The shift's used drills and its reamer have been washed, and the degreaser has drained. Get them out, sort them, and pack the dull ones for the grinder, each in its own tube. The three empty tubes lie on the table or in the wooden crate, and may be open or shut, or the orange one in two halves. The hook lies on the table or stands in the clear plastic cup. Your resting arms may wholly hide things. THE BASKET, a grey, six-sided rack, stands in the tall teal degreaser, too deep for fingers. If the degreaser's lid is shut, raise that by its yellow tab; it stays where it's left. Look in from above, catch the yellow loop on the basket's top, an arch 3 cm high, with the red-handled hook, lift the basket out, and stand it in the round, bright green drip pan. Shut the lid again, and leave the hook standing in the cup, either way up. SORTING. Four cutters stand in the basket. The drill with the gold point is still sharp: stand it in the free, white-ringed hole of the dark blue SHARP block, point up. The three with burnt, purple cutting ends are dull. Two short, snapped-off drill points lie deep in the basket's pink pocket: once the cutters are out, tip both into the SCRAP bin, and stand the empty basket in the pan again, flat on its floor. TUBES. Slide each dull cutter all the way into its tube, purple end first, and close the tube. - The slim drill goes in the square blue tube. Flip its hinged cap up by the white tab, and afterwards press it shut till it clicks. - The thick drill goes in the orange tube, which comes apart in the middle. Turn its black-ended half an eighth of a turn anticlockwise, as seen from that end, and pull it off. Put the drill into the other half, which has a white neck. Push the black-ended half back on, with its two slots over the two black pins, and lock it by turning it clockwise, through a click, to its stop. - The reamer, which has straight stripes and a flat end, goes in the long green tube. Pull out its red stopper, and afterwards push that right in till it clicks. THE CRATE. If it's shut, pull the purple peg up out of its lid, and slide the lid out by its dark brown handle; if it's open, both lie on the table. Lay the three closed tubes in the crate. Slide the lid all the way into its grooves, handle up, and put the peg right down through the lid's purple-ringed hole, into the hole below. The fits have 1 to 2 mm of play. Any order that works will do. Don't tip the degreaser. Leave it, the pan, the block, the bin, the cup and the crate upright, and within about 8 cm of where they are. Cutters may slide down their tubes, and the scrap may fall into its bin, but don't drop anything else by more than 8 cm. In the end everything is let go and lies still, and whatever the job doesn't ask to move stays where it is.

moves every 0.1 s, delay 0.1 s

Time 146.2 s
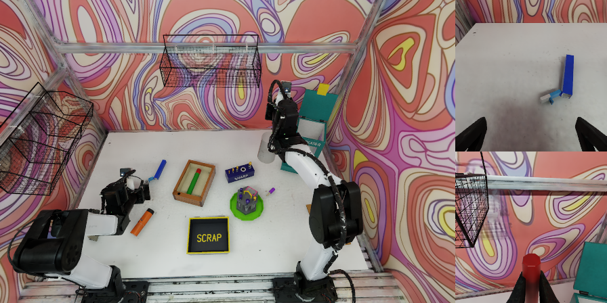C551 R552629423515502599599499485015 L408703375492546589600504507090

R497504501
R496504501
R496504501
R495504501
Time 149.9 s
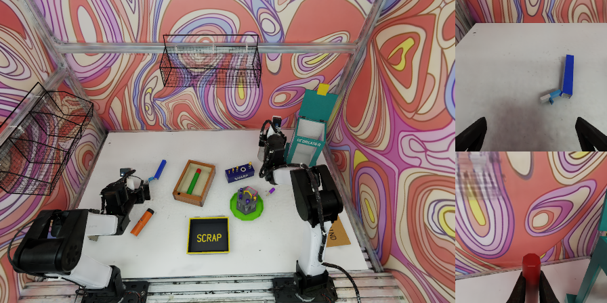C551 R551668423517500599599502483015 L408703375492546589600504507090

R500521496
R500518496
R500515496
R500513496
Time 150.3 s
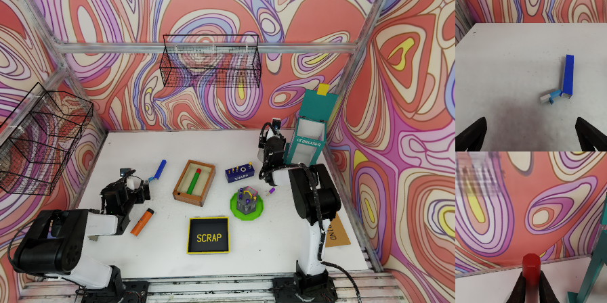C551 R551670423517500599599502483015 L408703375492546589600504507090

R500512496
R500513496
R500513496
R500512497
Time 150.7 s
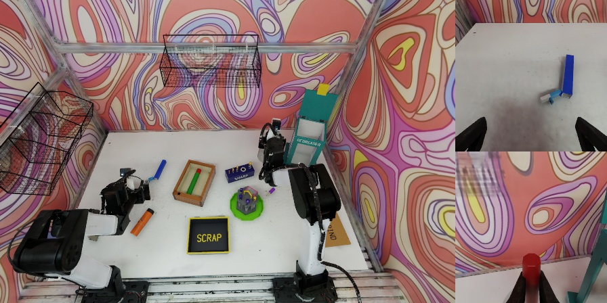C551 R551671423517501599599502483015 L408703375492546589600504507090

R500507498
R499504499
hold
hold
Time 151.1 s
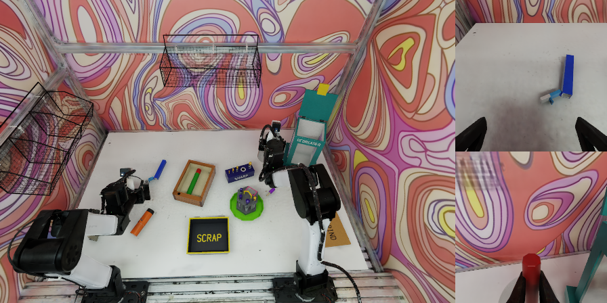C551 R551673422517502599599501483015 L408703375492546589600504507090

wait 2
R500501500500500500522
R500500500500500500522
R500500500500500500518
hold
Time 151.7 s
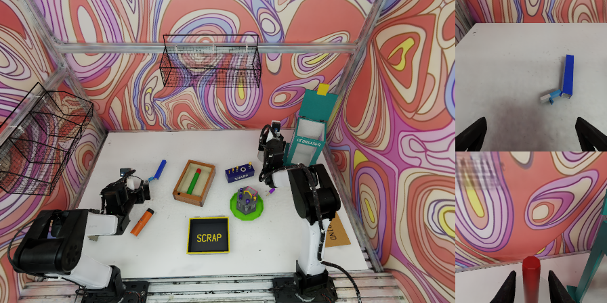C551 R551673422517502599599501483035 L408703375492546589600504507090

hold
hold
R498498486500500500522
R496496471500500500522
R495492465500500501512
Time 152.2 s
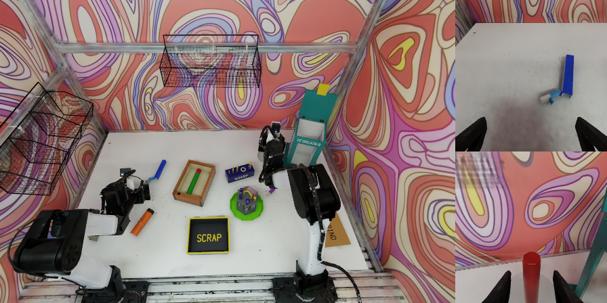C551 R549679417515508599599499485056 L408703375492546589600504507090

R500455476504501502500
R506425490508502502500
R511412497506503502500
R512413501503503501500
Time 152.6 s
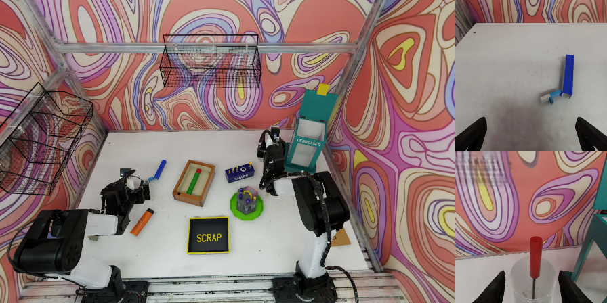C551 R548664413514503599599502486057 L408703375492546589600504507090

R513421501499503500500
R514431500496503499500
R522443501494504499500
R528449502493505499500
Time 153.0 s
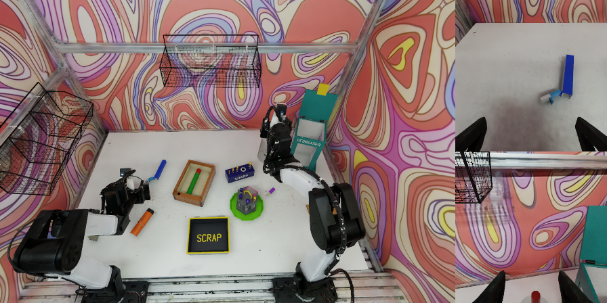C551 R549640415515500599599503485057 L408703375492546589600504507090

R537458505492505499500
R543464506491505500500
R547474507491505500500
R548486508491505501500
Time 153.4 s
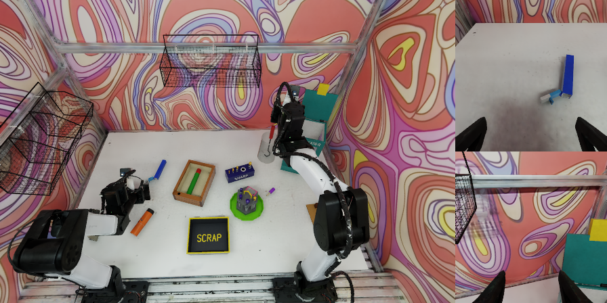C551 R561626418521504598598503479057 L408703375492546589600504507090

R541498510491504501500
R540507513490503501500
R540507513490503501500
R541501511492503501500
